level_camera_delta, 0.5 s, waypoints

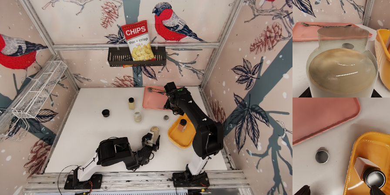R 186 709 493, 21 93 30, 86 -3 -51, 72. L 48 841 379, 41 10 91, 91 -9 -40, 63. Camera 883, -1 76 65, 100 1 0

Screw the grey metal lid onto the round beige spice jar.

R466551529479481510501 L512501491500505500485
